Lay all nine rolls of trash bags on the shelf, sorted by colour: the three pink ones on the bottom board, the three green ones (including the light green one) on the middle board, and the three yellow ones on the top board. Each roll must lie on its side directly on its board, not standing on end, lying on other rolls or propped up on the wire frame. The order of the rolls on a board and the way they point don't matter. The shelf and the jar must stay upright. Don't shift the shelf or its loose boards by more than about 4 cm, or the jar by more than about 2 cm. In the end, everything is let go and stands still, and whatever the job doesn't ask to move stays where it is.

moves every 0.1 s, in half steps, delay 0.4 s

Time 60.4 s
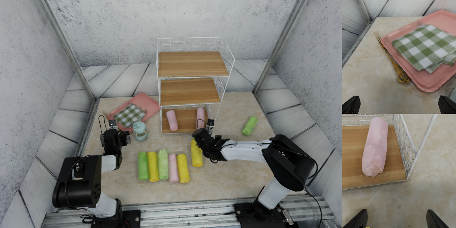C549 R556690376522558578597490480071 L428688377471543585596510527093

R581446527530524504500
R581448525530524504500
R579446526530522504500
R579446528532522502500
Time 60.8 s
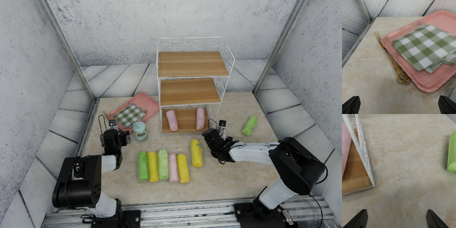C549 R570690376532555577594489468071 L428688377471543585596510527093

R580446531532522502500
R578448532532522502500
R550448531530516502500
R542452530528512502500
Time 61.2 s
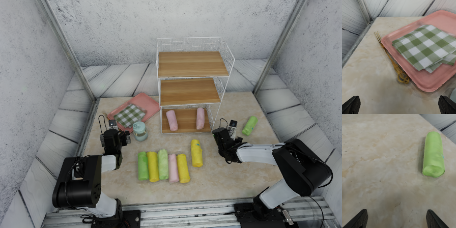C549 R586691377544550574589489455071 L428688377471543585596510527093

R538460528526510501500
R545468527522512501500
R535468524520510501500
R523468527520506501500
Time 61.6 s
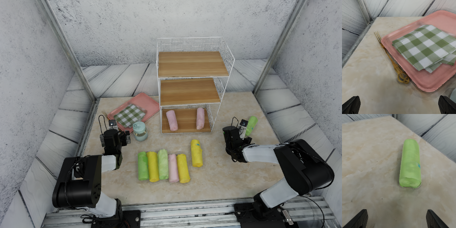C549 R597690379552545573584491446071 L428688377471543585596510527093

R516470529520502501500
R519472527520502501500
R515472527520502501500
R511470527520500503500
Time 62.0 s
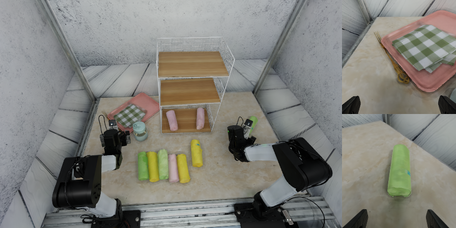C549 R603690380556542571580491441071 L428688377471543585596510527093

R508470529520500503500
R511470527518500503500
R507470526518500503500
R501468524516498503500
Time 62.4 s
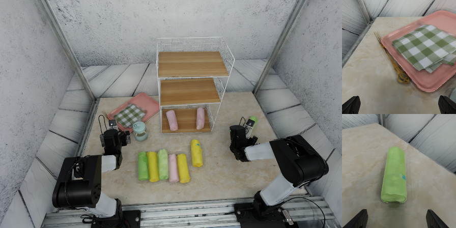C549 R607691381559540570579491439071 L428688377471543585596510527093

R497466522516498505500
R497466522516498505500
R497466522516498505500
R497466520516498505500
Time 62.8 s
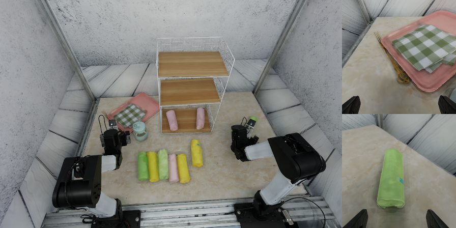C549 R609692382560539570578492438071 L428688377471543585596510527093

R495468520516498503500
R495470518514498503500
R497474514510498503500
R498482508506498502500
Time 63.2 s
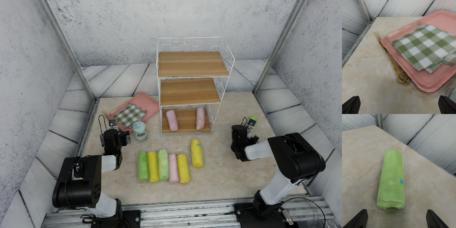C549 R609691383560538570578492438071 L428688377471543585596510527093

R500488504
R500496500
hold
hold
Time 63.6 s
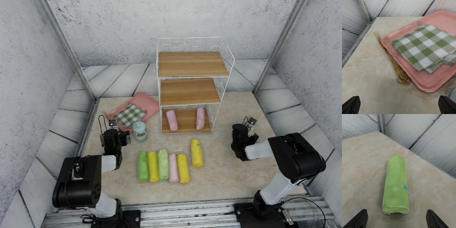C549 R609688385559536573579497438071 L428688377471543585596510527093

R509512511500502498506
R519520523502502496506
R528536538504502494500
R532550544502500494500
R528552544504498494500
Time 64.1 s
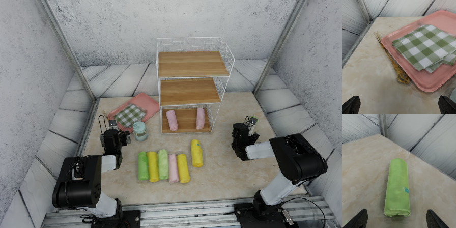C549 R609687385558535573579498438073 L428688377471543585596510527093

R526546543508498494500
R516542537510496497500
R511540527508496496500
R505530516506496498500
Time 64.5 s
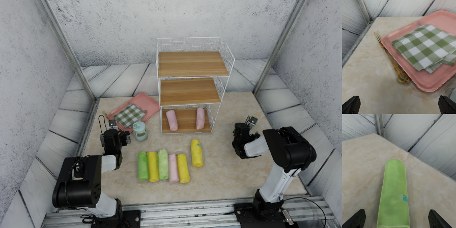C549 R614693390561533572577496437076 L428688377471543585596510527093

R501524510
R500516506504498500460
R498518502500498500460
R498518498498498500460
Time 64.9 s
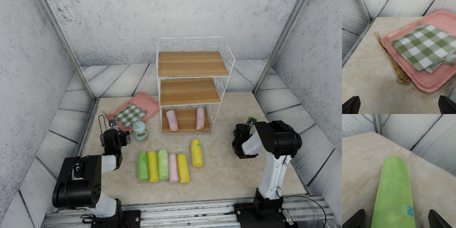C549 R617700395561530573578497437076 L428688377471543585596510527093

R498520496496500500462
R500520496496500500466
R500520494496500500466
R500520494496500500466
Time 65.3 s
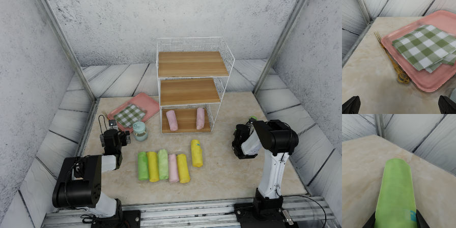C549 R617700396560528575578498437035 L428688377471543585596510527093

R500494494
R500470494494500500490
R491436487494498500490
R483404481
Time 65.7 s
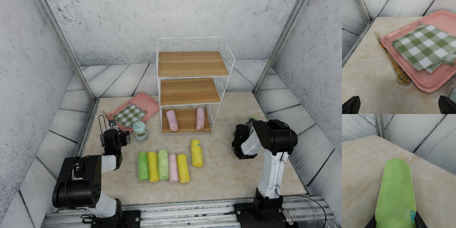C549 R617700397560527575578499438035 L428688377471543585596510527093

R468398472502496500490
R456414463502494498490
R445444451498492498490
R445458445496494498490
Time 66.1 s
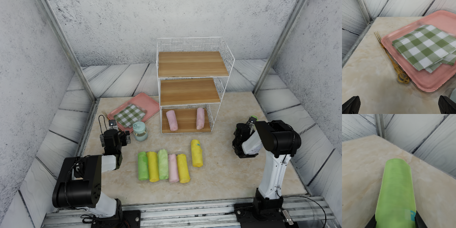C549 R617696396560528574578498438035 L428688377471543585596510527093

R447454443500496498490
R447448443506496498490
R447450441506496498490
R447454439506496498490
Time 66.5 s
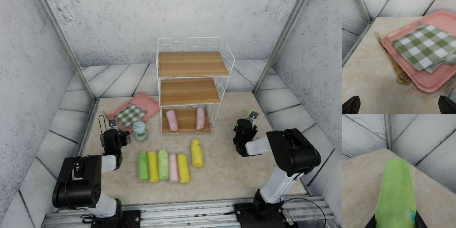C549 R608681392555526579582498443035 L428688377471543585596510527093

R447456441508496498490
R447458439508496498490
R449462439508496496490
R451460439508496496490
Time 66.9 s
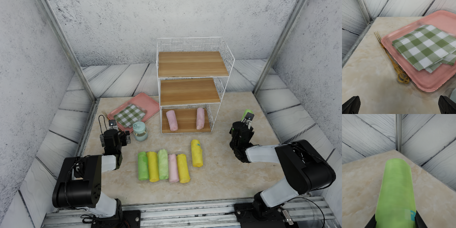C549 R599674386550524583586499449035 L428688377471543585596510527093

R451460439508494498490
R453462439508494498490
R451464441508494498490
R453468441506494496490
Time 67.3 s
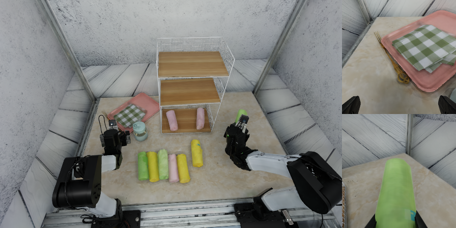C549 R585667378542519589590500457035 L428688377471543585596510527093

R451468445506492496490
R451462447508492496490
R449454453508492498490
R444448459508490498490
